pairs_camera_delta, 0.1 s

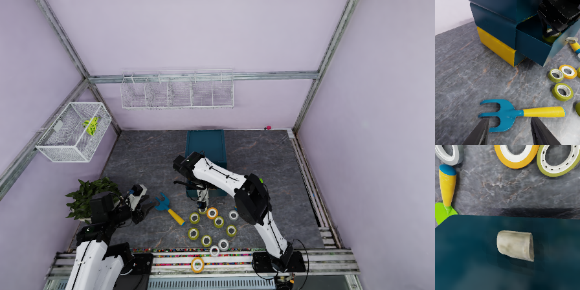R -29 180 865, 32 38 87, -94 2 33, 56. L -282 234 786, 58 -18 79, 74 51 -43, 45. Camera 899, -1 -64 -77

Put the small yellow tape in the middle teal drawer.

R: position x=+0 y=-1 z=-3 rotation rx=-0.1 ry=-0.1 rz=+0.0 grip=+6 | L: position x=+0 y=+0 z=+0 grip=+1
